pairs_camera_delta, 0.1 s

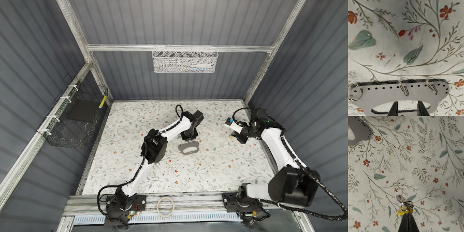R 344 108 828, -31 23 92, 56 -74 38, 1. L 98 157 940, 7 59 80, 96 -25 10, 22. Camera 876, 1 -63 -78

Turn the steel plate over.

R: position x=+0 y=+0 z=+0 rotation rx=-0.1 ry=+0.0 rz=+0.0 grip=-1 | L: position x=-2 y=+14 z=+16 rotation rx=-1.7 ry=+0.8 rz=+0.6 grip=+1
